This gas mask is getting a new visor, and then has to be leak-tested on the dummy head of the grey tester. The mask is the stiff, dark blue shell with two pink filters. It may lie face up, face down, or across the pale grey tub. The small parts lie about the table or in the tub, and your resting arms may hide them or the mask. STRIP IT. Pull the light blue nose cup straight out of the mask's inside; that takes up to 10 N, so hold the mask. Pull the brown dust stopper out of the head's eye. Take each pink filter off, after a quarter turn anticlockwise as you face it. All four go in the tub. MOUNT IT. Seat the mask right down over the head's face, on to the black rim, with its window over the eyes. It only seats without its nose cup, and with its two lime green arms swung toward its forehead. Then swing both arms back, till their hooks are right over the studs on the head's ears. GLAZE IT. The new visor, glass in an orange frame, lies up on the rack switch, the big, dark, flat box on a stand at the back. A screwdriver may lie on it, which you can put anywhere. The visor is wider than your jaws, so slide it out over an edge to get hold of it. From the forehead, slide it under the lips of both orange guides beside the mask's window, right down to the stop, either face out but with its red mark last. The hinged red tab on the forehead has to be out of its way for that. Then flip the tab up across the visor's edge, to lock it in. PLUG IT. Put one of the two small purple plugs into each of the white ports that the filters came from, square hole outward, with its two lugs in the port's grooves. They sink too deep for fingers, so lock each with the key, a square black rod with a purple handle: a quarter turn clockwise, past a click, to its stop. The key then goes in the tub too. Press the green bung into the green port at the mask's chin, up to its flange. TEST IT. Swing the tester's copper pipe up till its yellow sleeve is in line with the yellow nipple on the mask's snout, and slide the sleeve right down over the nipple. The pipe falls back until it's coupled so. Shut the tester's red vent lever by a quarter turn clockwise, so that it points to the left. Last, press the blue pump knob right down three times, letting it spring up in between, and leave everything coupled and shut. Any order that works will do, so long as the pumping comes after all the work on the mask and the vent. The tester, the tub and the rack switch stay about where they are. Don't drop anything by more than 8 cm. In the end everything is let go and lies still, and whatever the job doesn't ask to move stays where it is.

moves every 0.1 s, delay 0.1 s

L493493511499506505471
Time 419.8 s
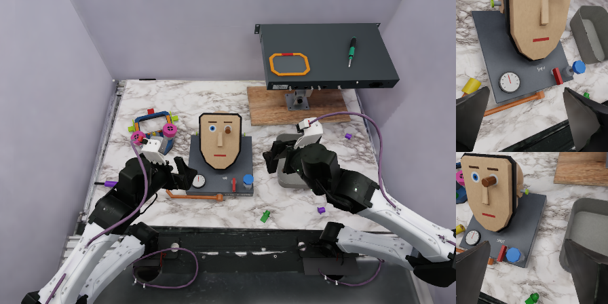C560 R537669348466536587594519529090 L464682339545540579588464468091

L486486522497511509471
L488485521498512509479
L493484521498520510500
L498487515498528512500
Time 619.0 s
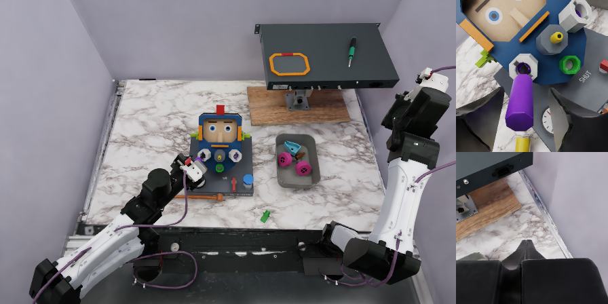C560 R620650369541537583590500456000 L474696350560519578568540438055

L499497501
L499497501
L499498501
L499498501
L499498501
L499498500
hold
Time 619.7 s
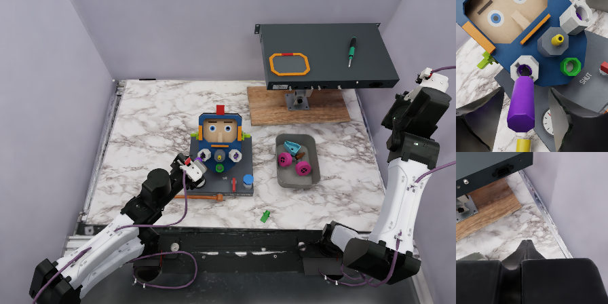C560 R620650369541537583590500456000 L474695351560518578568540438055

L499499500500500499460
L500499500500500499460
L500500500499501500466
L501500499499501500488
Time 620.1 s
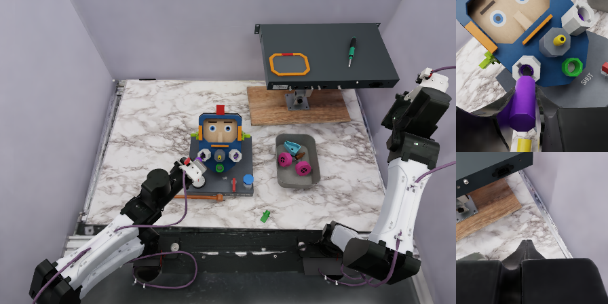C560 R620650369541537583590500456000 L474695351559517578569540439022

L501500500499501500488
L501500499499501500488
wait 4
L502498501495501504490
L504495502490501509490
L505493503486501513490
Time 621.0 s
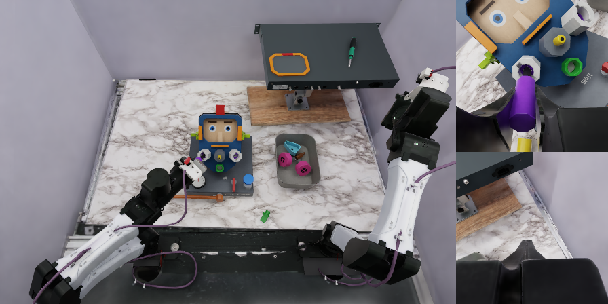C560 R620650369541537583590500456000 L474694351559520578568540438022

L505492503484501514490
L501492500489500510490
L498492496495500506490
L496494493499500503490
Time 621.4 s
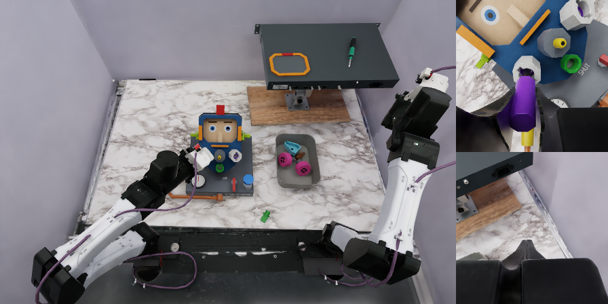C560 R620650369541537583590500456000 L475692353556539573563538432022

L496493492
L495490489
L495488488
L494486486
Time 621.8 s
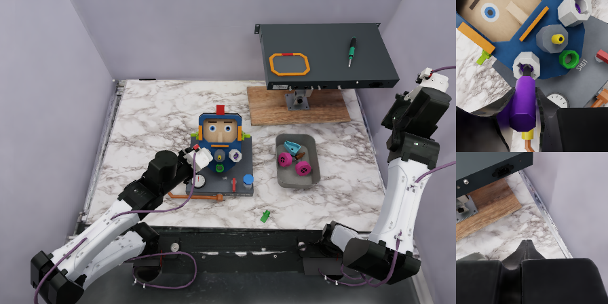C560 R620650369541537583590500456000 L474691350556540572562537431022

L494484487
L493483488
L493484488
L505471492501494504490
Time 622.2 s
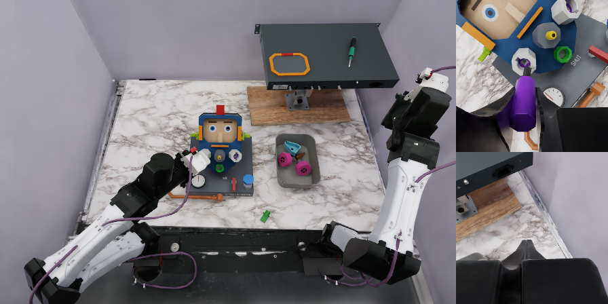C560 R620650369541537583590500456000 L473687346557540572561537430022

L519458496501491507490
L533448500502486510490
L537454506502479514490
L531473508502474516490
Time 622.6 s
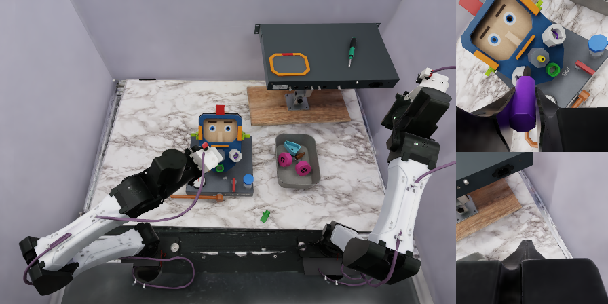C560 R620650369541537583590500456000 L484673343556542572559540430022

L524483508503472517490
L512491507504475514490
L510497505505476512490
L514504504506478512490
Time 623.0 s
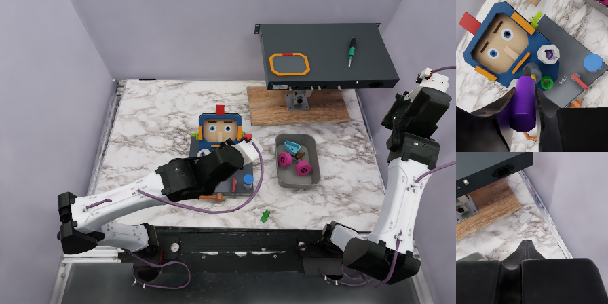C560 R620650369541537583590500456000 L498669344535551579563549440022

L516508503506480512490
L518517502506482513490
L513520501506483512490
L510517501506485510490
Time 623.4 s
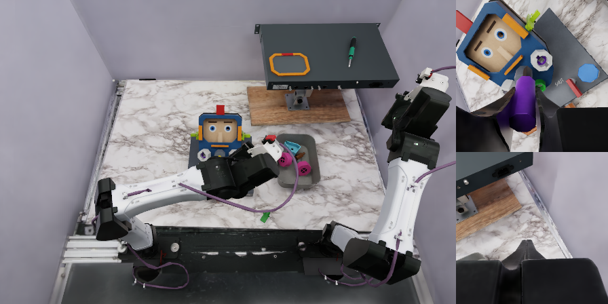C560 R620650369541537583590500456000 L508675345518554583565556449022

L505510501507488508490
L501508501507490506490
L498505502507492505490
L499504502508494505490
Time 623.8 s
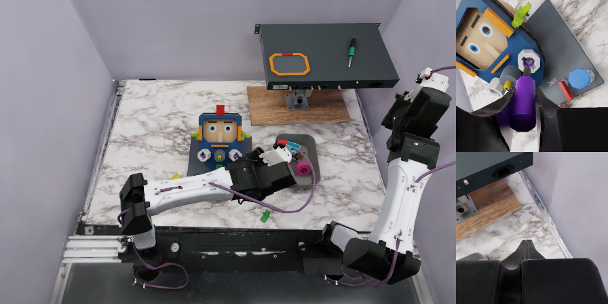C560 R620650369541537583590500456000 L513683345506555583566560455022

L499503502507495505490
L499502502507496506490
L499500501507496505490
L498497501508497505490
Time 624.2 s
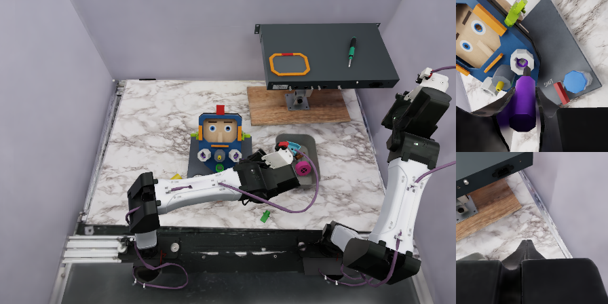C560 R620650369541537583590500456000 L514687346503555584567561458022

L495496503508497505490
L493496505507498505490
L492496506507498505490
L493496505507498505490
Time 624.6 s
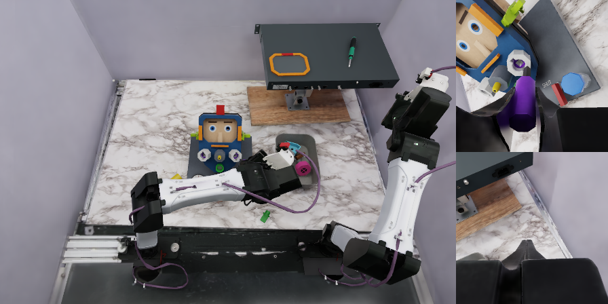C560 R620650369541537583590500456000 L515688346501555584567562459022

L492496505507498505490
L492496505507498505490
L492496505507498505490
L492496505507498505490
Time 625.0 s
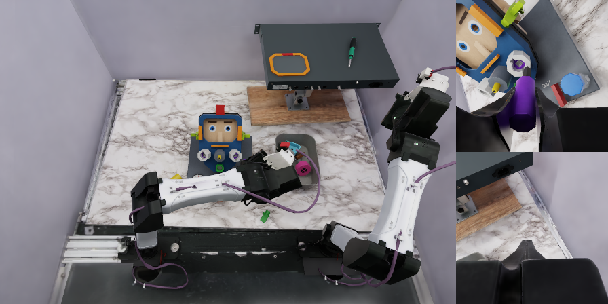C560 R620650369541537583590500456000 L515688346502554584567561459022

L492497504506499505490
L494496504505499504490
L496496502504499503490
L498495501
